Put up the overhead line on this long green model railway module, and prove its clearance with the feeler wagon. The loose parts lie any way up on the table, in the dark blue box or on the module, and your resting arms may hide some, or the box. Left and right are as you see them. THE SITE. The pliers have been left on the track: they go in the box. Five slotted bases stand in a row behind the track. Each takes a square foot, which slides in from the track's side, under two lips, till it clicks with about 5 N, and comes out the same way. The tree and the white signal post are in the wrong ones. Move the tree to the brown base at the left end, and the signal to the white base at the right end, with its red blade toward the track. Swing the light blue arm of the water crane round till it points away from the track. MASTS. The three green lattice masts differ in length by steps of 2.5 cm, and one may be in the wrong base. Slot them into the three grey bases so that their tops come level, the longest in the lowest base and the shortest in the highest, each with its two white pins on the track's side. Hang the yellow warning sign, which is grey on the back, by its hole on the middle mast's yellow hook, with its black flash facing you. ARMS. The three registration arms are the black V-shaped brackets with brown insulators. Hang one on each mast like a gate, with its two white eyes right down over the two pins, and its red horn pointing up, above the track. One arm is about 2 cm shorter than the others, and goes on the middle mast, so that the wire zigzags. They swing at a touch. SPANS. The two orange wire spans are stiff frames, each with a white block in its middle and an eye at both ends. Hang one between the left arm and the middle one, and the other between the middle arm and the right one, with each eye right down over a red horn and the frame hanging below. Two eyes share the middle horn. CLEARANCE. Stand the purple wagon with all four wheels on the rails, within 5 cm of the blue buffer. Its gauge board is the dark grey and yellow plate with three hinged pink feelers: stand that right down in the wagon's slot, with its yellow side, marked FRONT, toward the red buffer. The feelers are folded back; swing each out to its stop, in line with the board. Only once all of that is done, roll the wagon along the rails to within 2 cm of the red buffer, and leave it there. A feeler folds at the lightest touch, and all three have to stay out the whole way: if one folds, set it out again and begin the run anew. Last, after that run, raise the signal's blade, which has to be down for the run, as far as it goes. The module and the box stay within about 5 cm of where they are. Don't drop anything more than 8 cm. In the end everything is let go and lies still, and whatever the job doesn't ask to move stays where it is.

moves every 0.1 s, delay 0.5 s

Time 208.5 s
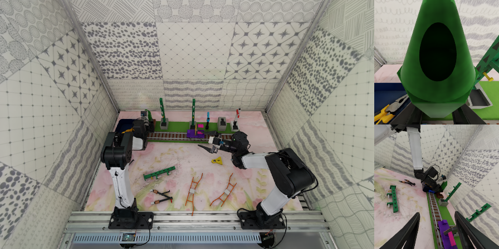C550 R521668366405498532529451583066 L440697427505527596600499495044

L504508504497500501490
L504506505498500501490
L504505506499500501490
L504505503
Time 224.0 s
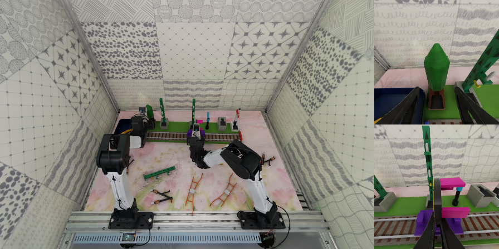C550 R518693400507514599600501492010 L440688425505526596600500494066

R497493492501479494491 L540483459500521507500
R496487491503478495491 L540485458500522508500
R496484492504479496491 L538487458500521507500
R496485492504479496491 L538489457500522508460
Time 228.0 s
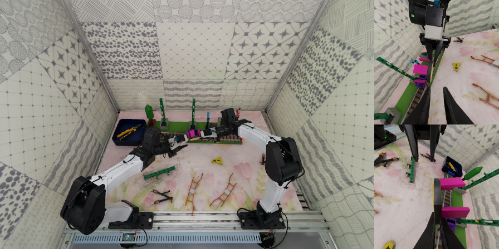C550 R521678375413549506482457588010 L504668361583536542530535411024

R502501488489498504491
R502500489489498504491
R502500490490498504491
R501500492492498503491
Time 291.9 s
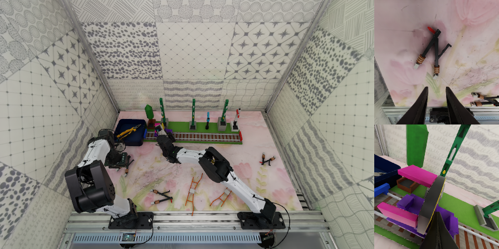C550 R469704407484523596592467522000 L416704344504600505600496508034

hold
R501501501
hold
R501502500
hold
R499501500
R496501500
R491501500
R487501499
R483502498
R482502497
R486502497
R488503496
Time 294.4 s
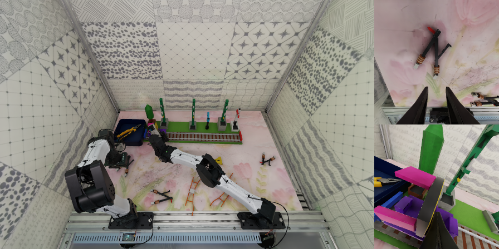C550 R459704408485521597592467521000 L416704344504600505600496508034

R498502497
R498502498
R499501499
R499502499
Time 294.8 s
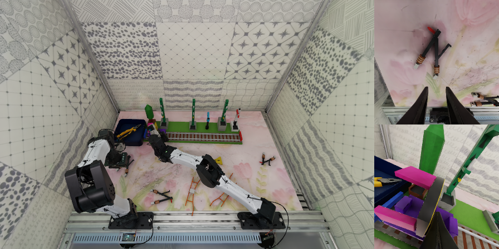C550 R458704408485522597592467521000 L416704344504600505600496508034

hold
hold
hold
hold
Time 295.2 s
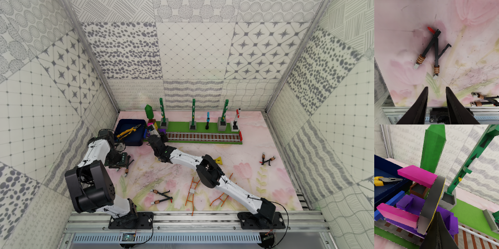C550 R458704408485522596592467522000 L416704344504600505600496508034

hold
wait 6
R505497502
R509492504500501499500
R511487504
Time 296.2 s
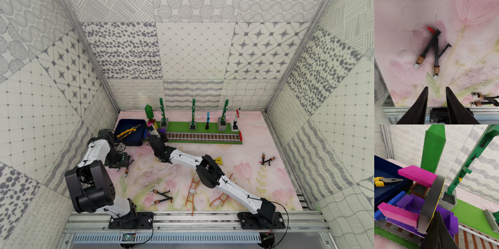C550 R458704408485522596592467522000 L416704344504600505600496508034

R511481504
R511475503
R510470502
R508465496
R507461490502501503500
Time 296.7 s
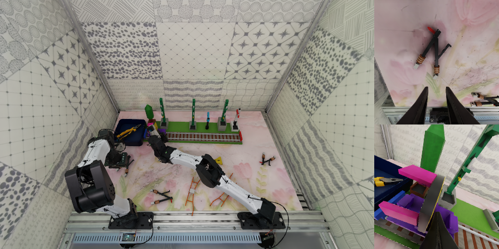C550 R458704407485522596592468522000 L416704344504600505600496508034

R511456482503501504500
R513452474504501506500
R521451480501498503540
R527450491498495501540
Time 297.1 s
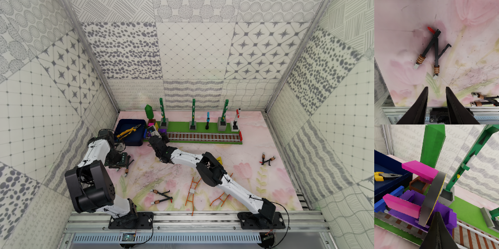C550 R460705406485525596591465523000 L416704344504600505600496508034

R532447498496492501538
R535448499494490500513
R538453497492488498507
R536461494491487496500
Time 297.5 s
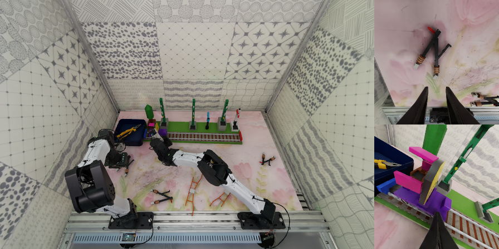C550 R465707398485532594587459528007 L416704344504600505600496508034

R521466497495490498500
R519470495494489497500
R523472494493487495500
R533474490491486492500
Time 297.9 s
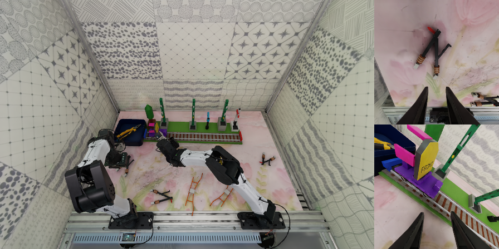C550 R474705391481542589581456538051 L416704344504600505600496508033

R537469492491485492500
R536468493491485492500
R535472490490484492500
R535477487489483491500
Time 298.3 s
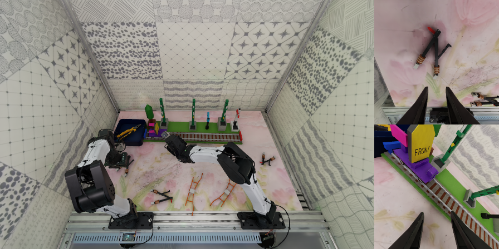C550 R485704387476557579571455554051 L416704344504600505600496508033

R537480485488483490500
R538481485488483489500
R538481484488482489500
R539482483488482489500
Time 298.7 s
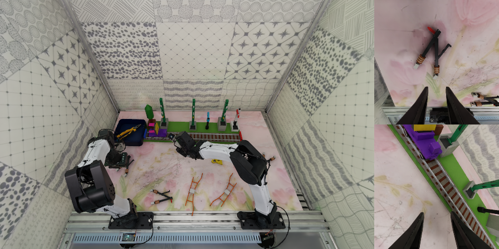C550 R498704382475571565558457569051 L416704344504600505600496508033

R539482483488482489500
R539481483488482489500
R539479484488482490500
R538477486489482490500
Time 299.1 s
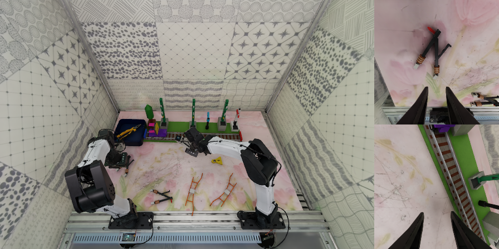C550 R510705377477584548542464583051 L416704344504600505600496508033

R538475487490482491500
R535475488490482492500
R531476489491483493500
R526476492493485495500
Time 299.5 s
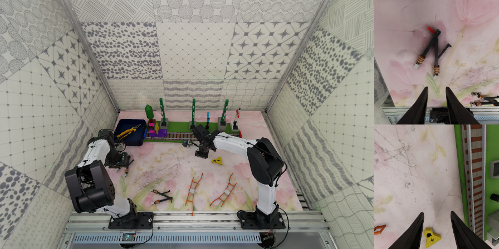C550 R522708371484594531526474593051 L416704344504600505600496508033

R516478497497490498500
R511484498498492499500
R508488501500494501500
R507491503500495501500
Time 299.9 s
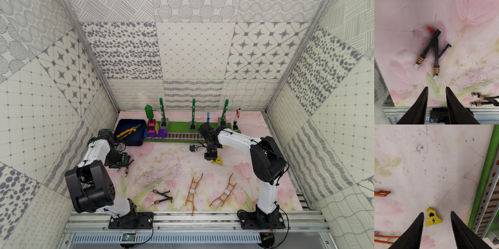C550 R535709364495599511508490599051 L416704344504600505600496508033

R507493504500496501500
R507495502500496501500
R507497501499497501500
R507499501499497500500
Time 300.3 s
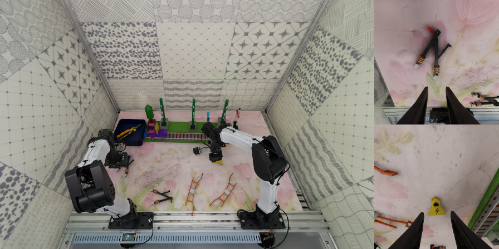C550 R540708361500600503498497600051 L416704344504600505600496508033

R507499503499497501500
R505498503
R504497503
R502495504
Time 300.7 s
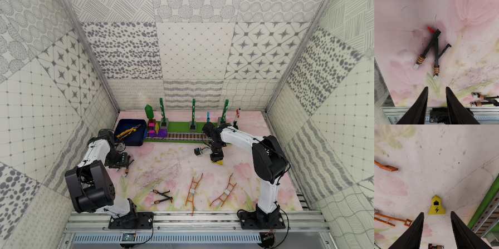C550 R542709361500600502495498600051 L416704344504600505600496508033

R501494504
R501494505
R501494505
R501494504
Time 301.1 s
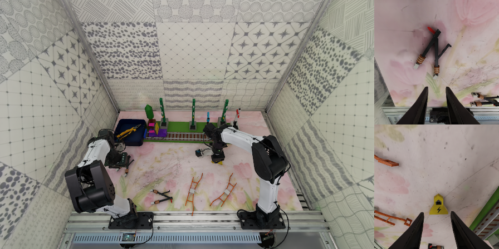C550 R543710360502600500493500600051 L416704344504600505600496508033

R500494504
R499494503
R498494503
R498495503
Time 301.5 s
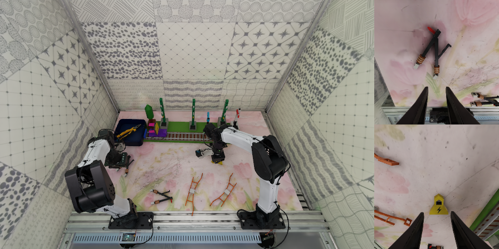C550 R544710360502600500492500600051 L416704344504600505600496508033

R499496502
R500498500
hold
hold
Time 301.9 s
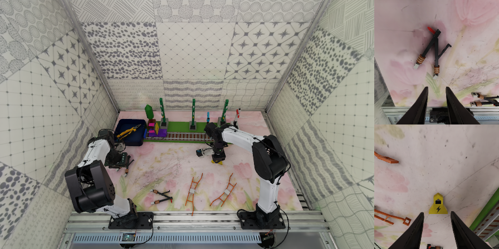C550 R544710360501600499491501600051 L416704344504600505600496508033

hold
hold
hold
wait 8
R501509500
